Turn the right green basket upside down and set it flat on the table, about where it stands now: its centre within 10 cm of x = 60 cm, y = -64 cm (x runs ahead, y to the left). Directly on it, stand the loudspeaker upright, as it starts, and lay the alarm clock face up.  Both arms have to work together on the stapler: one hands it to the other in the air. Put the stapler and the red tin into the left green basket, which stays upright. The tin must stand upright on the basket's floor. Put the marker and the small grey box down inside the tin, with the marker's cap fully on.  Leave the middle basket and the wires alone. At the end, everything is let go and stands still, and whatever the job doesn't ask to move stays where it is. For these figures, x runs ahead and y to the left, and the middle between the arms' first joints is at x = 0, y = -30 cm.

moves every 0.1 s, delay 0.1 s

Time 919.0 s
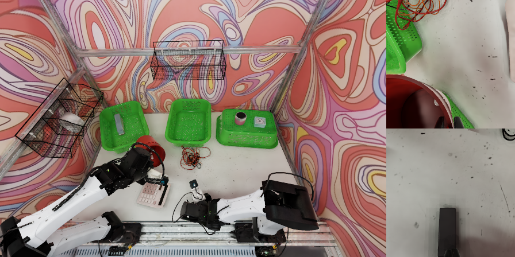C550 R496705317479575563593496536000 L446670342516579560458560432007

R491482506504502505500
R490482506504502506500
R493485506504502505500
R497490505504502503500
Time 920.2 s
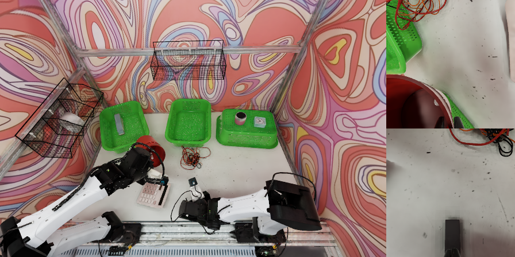C550 R493700319476571566594500535000 L446670342516579560458560432007

R502502499
R502502499
R502502499
R502502499
R501502499
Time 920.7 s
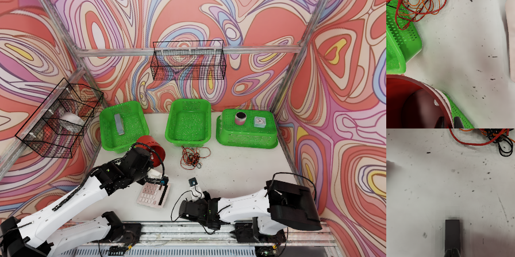C550 R493701319476571566594500535000 L446670342516579560458560432007

hold
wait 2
R500506498499500499517
R501511497499500499517
R501516496499500499530
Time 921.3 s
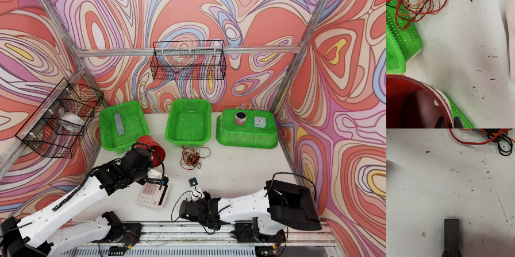C550 R494701319476571566594499535016 L446670342516579560458560432007

R501519495499500499518
R499514496500500500510
R498508497
R497508499
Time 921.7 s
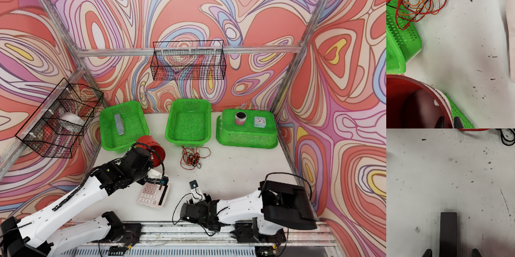C550 R495705318477572566593498536034 L446670342516579560458560432007

R497512501
R498515501
R499514501
R498510502
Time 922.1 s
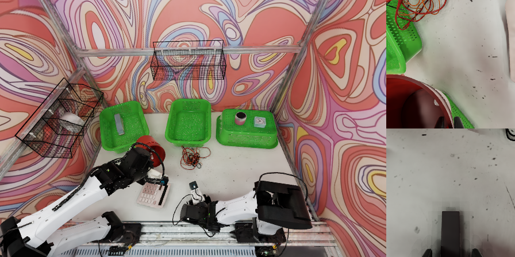C550 R494708318477572566593498536034 L446670342516579560458560432007

R498509502
R498511502
R499512502
R499509502
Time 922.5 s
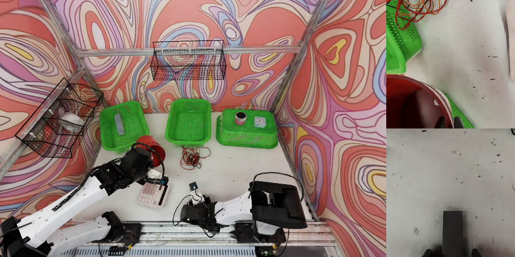C550 R494710318476571566593499536034 L446670342516579560458560432007

R500507501
R502507501
R503507500
R503507500
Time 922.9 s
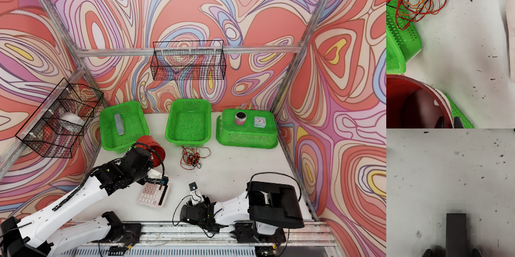C550 R493710318475570566593500535034 L446670342516579560458560432007

R503507500
R504507500
R504507500498500497500
R505506499498500497500
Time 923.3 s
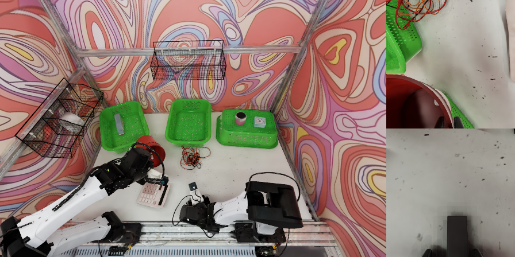C550 R492710319474569567594501535034 L446670342516579560458560432007

R505506498497500497500
R505506498497500497500
R505506498497500497500
R505506498498500497500
R504505498498500497500
R504505498498500498500
R504505498
R504505498
R504505498
R504505498
R504505498
R504505498
R504505498
R504505498
R504505498498499498494
R504505498498499498494
R504505498498499498488
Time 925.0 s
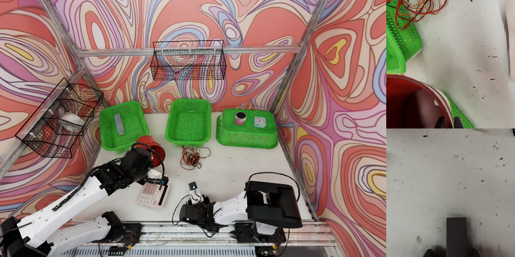C550 R492710319475569568594501534029 L446670342516579560458560432007

R503505497498499498488
R503505497498499498488
R503505496498499497489
R503505496498499497490
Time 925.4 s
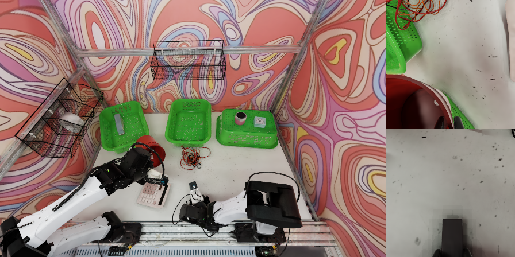C550 R492710319475569568594501534018 L446670342516579560458560432007

R503505496499499497494
R503505496499499497494
R503505496499499497494
R504505496499499497504
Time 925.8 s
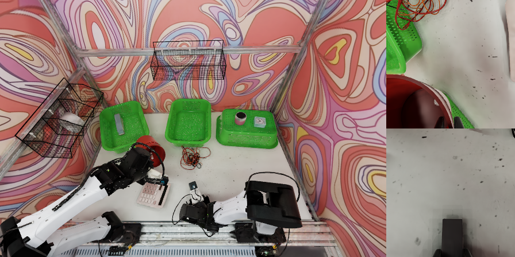C550 R492710319475569568594501534018 L446670342516579560458560432007

R503505496499499497500
R504505496499499497500
R504505496499499497500
R504505496499499497500
R503505496499499497500
R504505496499499497500
R504505496499499497500
R504505496499499497500
R503505496498499498500
R503505496498499497500
R504505496499499497500
R503493496499499497500
R504482496498499497500
R504472496
R501462498
R494464501502500504500
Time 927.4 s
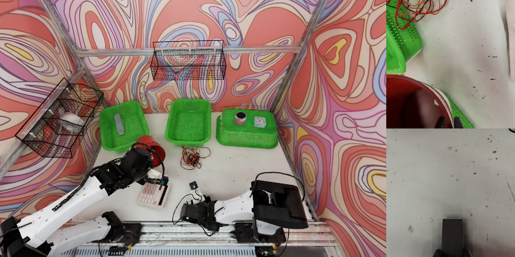C550 R496709317479574564593495536018 L446670342516579560458560432007

R488468504504501507500
R488476505505501507500
R486478506505501508500
R483477506505501510500
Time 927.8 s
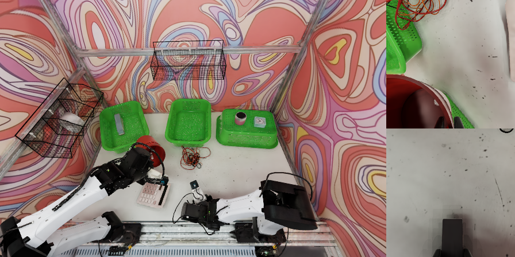C550 R498707316482577562593492536018 L446670342516579560458560432007

R482476506506501510500
R483477506505501510500
R486481506505501508500
R492489504504501505500
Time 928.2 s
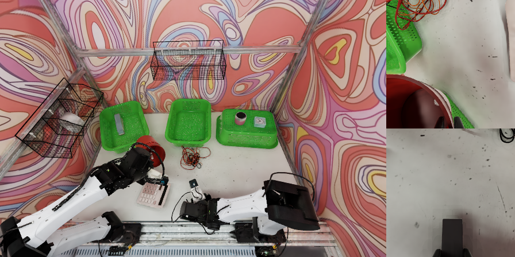C550 R494702318477574564593498536018 L446670342516579560458560432007

R497496502503501502500
hold
hold
hold
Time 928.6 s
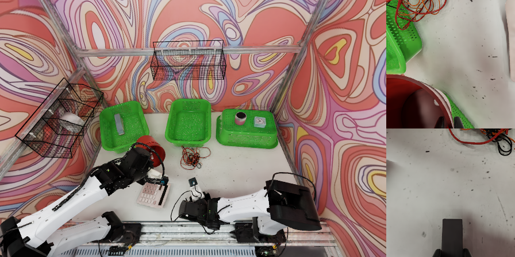C550 R494701319477571566594499534018 L446670342516579560458560432007

R501502499
R501502499
R501502499
R501502499
R501502499
R501502499
R501502499
R496479504490501505500
R491456510481503510500
R485433514473505516500
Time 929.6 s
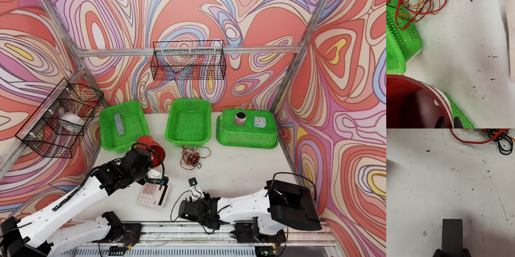C550 R493697320476574563595504532018 L446670342516579560458560432007

R483425512469504518500
R485436505465502515500
R487448500462500512500
R480459498462500512500
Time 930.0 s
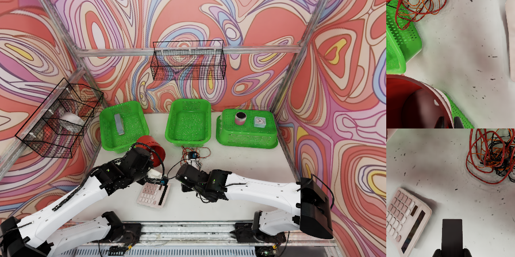C550 R484668330460579547592535519018 L446670342516579560458560432007

R473468498462499512500
R464478498463499512500
R458482500464500513500
R452483502466501515500
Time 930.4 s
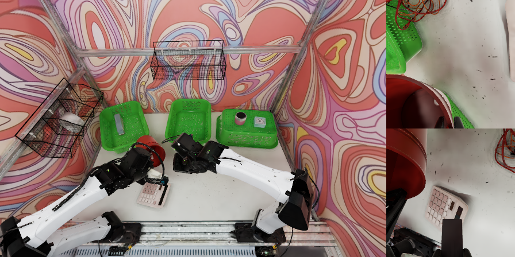C550 R473657336450583524586551502018 L446670342516579560458560432007

R450482503467501516500
R467487499476500512500
R483491494484499508500
R497495490490498504500
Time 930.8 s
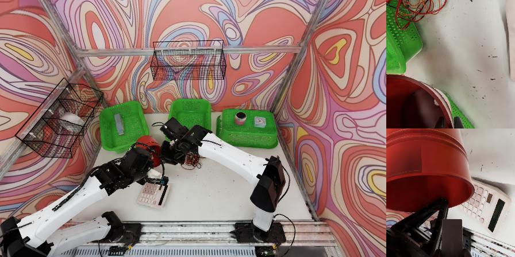C550 R461654339441580507579560487018 L446670342516579560458560432007

R500495493493498503500
R499494496496498503500
R499494497497498503500
R499495499498499502500
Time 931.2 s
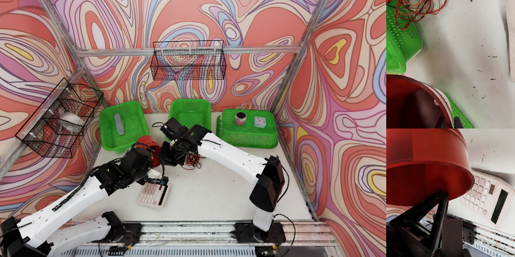C550 R461654337439579503578560484018 L446670342516579560458560432007

R500496500
hold
hold
hold
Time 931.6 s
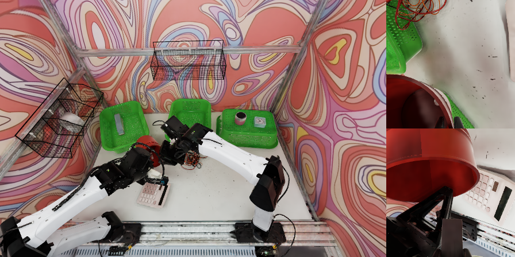C550 R461653337438579502577561484018 L446670342516579560458560432007

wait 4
R494509506500501500500
R488518512500502500500
R481524519
R477525523
R479519522
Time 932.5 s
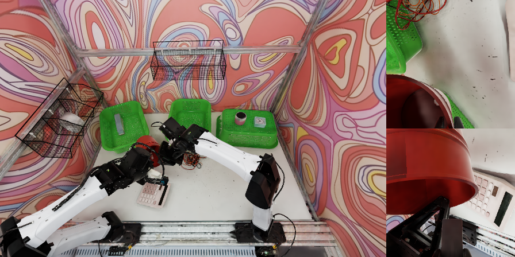C550 R457660340440580501579559482018 L446670342516579560458560432007

R480511519502501502500
R483505516503501503500
R483504515503501503500
R489504511502501503500
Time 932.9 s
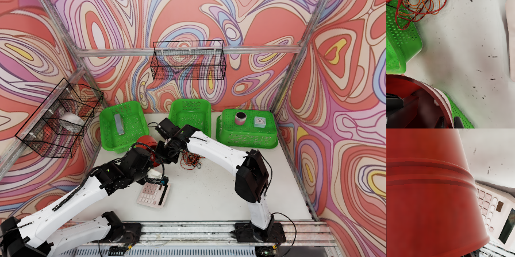C550 R453664345440580502578559482018 L446670342516579560458560432007

R493502508
R496499505501501502514
R496499504501500501513
R497499503501500501510
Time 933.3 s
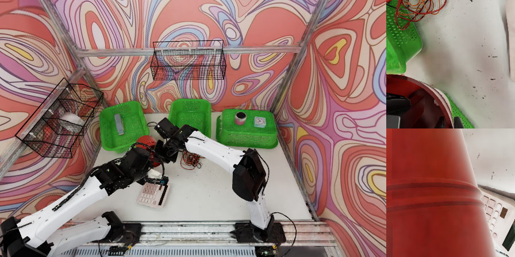C550 R452665347439579502578560482030 L446670342516579560458560432007

R497500502
R498501501
R499502501
R499502501
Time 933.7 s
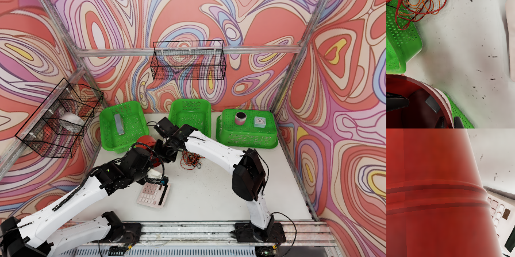C550 R451664347439579503577561482030 L446670342516579560458560432007

hold
R506496494
R512489489
R520480482
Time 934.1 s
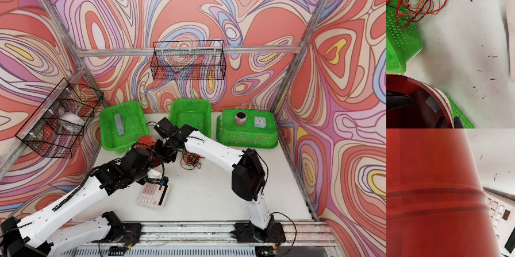C550 R451665347439579502578560482030 L446670342516579560458560432007

R527468476
R534457472
R538454470
R530469477
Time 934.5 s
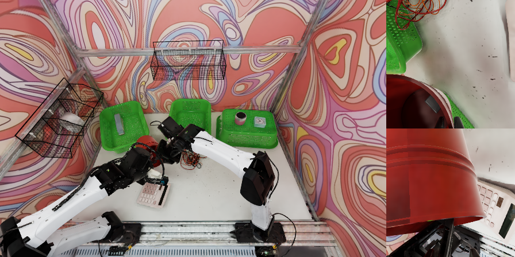C550 R458655341437578504576562483030 L446670342516579560458560432007

R520486483
R512500489498500497500
R509505492498500497500
R508503492498500497500
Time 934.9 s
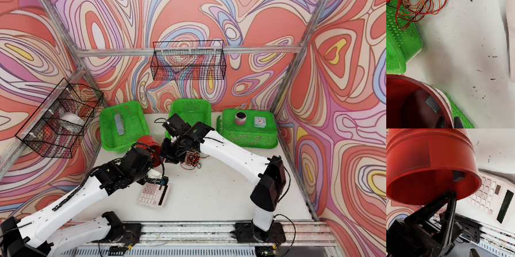C550 R461651339437578504576563483030 L446670342516579560458560432007

R507501493
R506498494
R504497496
R503496497
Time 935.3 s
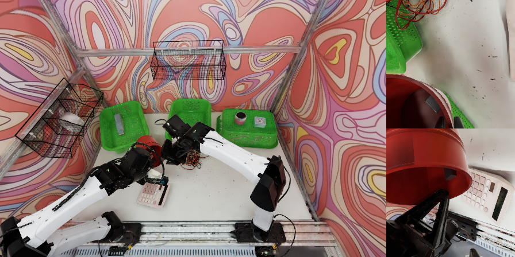C550 R463653338439579502578560481030 L446670342516579560458560432007

R502497499
R501498500
hold
hold
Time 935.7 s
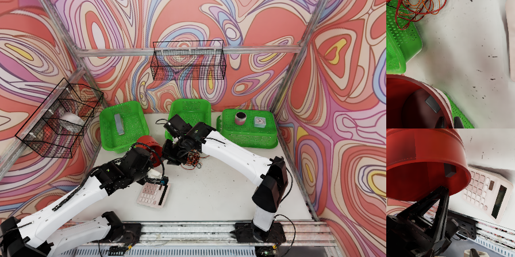C550 R463651337439579503577561482030 L446670342516579560458560432007

hold
R511501496511495494500
R522500492521489489500
R532499488530484484507
R536496488535481482507
R538498491537480480508 L498497503501495496494
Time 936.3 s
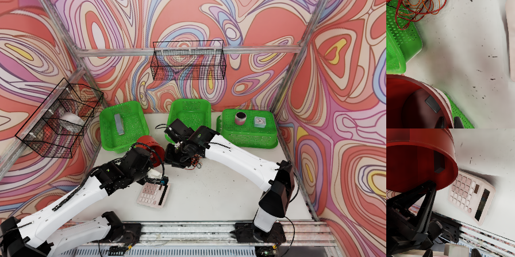C550 R471651332447584513585553503036 L446670342516579560458560432007

R538501494538480478505 L495494506501490493494
R538502496539480478506 L493491508501486490494
R538501497539480477500 L492487510501483488494
R541500500540482478507 L493484511502482487494
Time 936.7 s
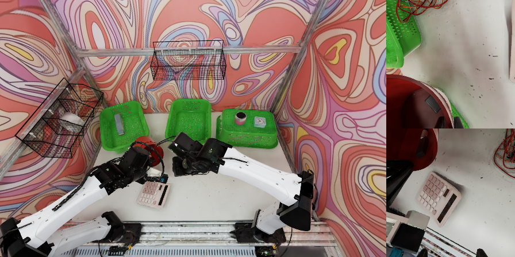C550 R482652326460586533589528536043 L444670344514579560468561428007

R542497502541483479506 L494481512502482486494
R551502510536491482511 L493481512502482486494
R558503517532498486508 L493483512502482486494
R560507525522508492510 L493484512501482487494
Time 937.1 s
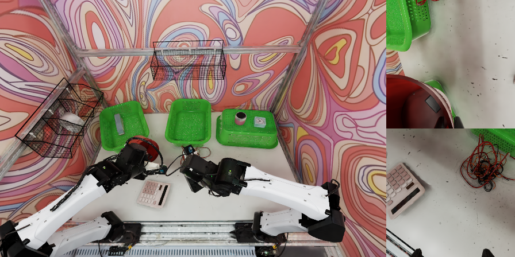C550 R499654324470578555585496552055 L441666347513576564489565425007

R559510529515514497507 L493485513501482487494
R556512533508520502510 L491482517501479485494
R554515531504521504507 L489482520501477484494
R552516529502520505510 L487479525501474482494
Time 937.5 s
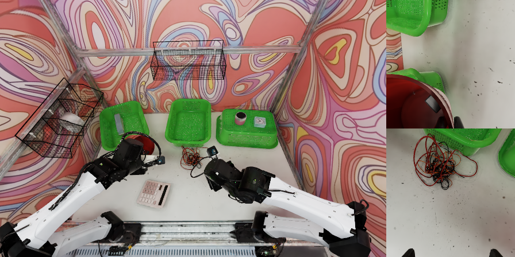C550 R521660331483573566594491534067 L439661351510574566512565425007

R551517527501519506507 L487478527501473481494
R549518525500517507510 L486477529501472480494
R547518524500516508507 L486478528500472480494
R525510517501508506500 L486479528500472480494
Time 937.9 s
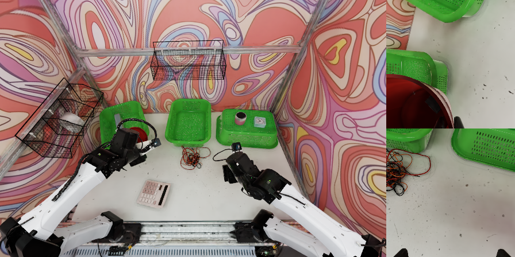C550 R543667338499573569600496506079 L434654361504572569543561434007

R504503511501500504500 L487480527500473479494
R489497507502494503500 L486481527500473479494
R491496507502496502500 L486481526500472479494
R493497506501497501500 L486481527499472479494
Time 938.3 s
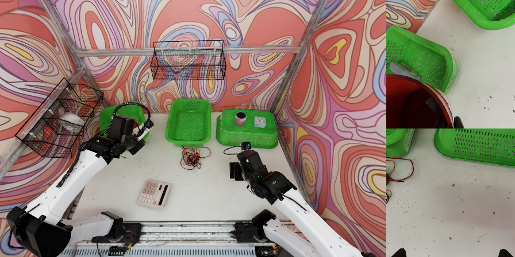C550 R545668339498572569600499503079 L430647370498571570570551450007

R494498505 L486482527499472479494
R495498505 L482486533499471479494
R497497504 L480491538499471479494
R498496502 L477498546498472479494
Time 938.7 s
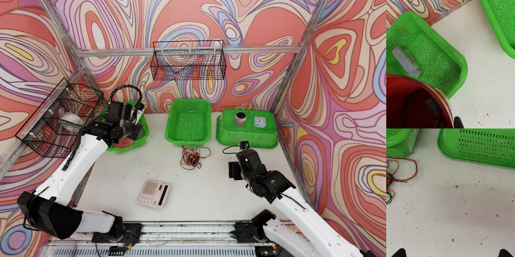C550 R544668340497572569600500505079 L426641380493571570588537471007

R499497501 L477503551498473479494
R500497501 L477506553498474480494
R501497501 L478508553498475481494
R500497501 L478507553499476481494
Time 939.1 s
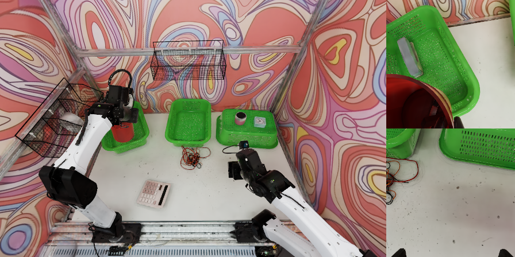C550 R544668340496572569600500506079 L417641401486574566598517501007

R500497500 L478507553499476481494
L485509533498483486494
L493511512496490491494
L500512494494496495494
